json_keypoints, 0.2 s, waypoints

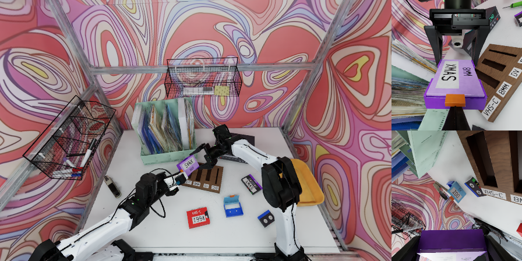R 386 29 151, -7 84 -53, -61 -46 -65, 70. L 297 106 176, 76 -57 -31, -61 -46 -65, 0. Camera -89 3 843, 70 3 -71, 1 -100 -3
{"right": {"points": [393.7, -71.6, 214.8, 413.2, 50.0, 179.6, 358.4, 9.0, 121.6]}, "left": {"points": [205.9, 173.6, 213.7, 291.4, 101.1, 169.6, 303.5, 110.3, 182.5]}}

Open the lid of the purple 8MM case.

{"right": {"points": [393.6, -71.7, 214.8, 400.6, 40.6, 166.5, 371.1, 18.4, 135.1]}, "left": {"points": [206.0, 174.1, 214.9, 291.5, 101.3, 171.4, 303.6, 110.5, 184.3]}}
